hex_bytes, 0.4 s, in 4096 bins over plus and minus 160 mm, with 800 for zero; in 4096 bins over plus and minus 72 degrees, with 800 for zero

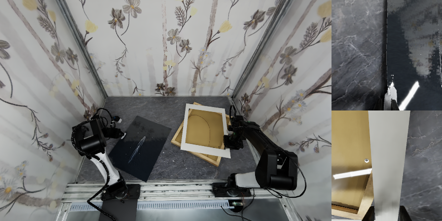R 400 796 363, 1 100 0, 98 -1 -19, 24. L -303 860 489, 52 79 31, 84 -41 -35, 9. Camera 880, 1 77 64, 100 -1 0

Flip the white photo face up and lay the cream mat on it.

800800800800800800C9683A7DC80E800800800FFF
